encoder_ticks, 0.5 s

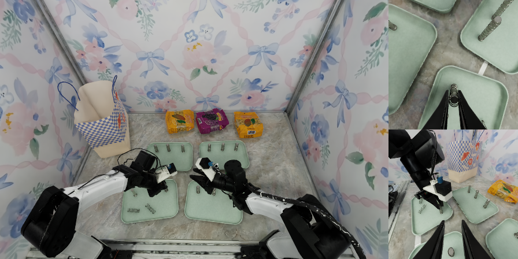R joints 30 78 25 36 -32 -9, 273 -43 153, 43 87 -25, 89 -45 -2, 30. L joints -30 89 50 -26 16 32, 272 93 58, 20 -45 -87, -91 -42 0, 16. Camera -103 -56 878, 64 1 -76, -3 -100 -3
2393,2940,2330,2461,1689,1946,30,1707,3059,2613,1757,2232,2409,16

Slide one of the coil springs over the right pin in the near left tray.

2393,2940,2330,2461,1689,1946,31,1711,3067,2612,1757,2240,2416,36
